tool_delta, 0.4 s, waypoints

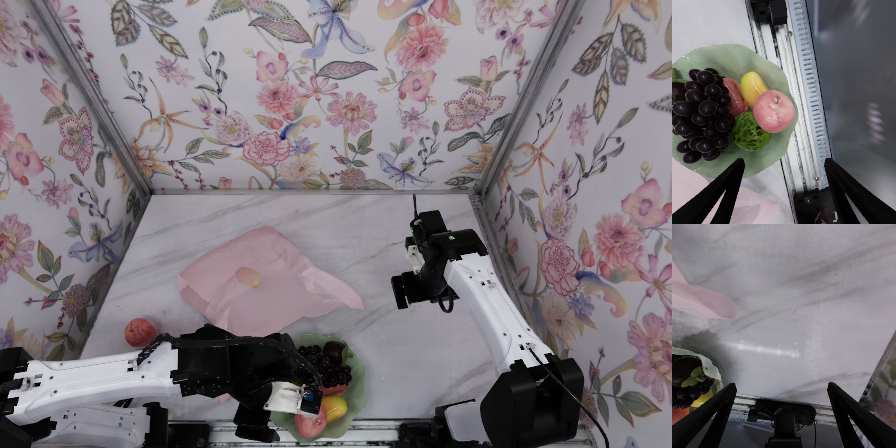R 190 713 382, -2 99 15, 98 -1 18, 92. L -99 741 158, 35 93 -13, -19 -7 -98, 82. Camera 884, 0 77 64, 100 -1 0

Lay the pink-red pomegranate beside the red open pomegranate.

R500500500500500500499 L511488499507504501501
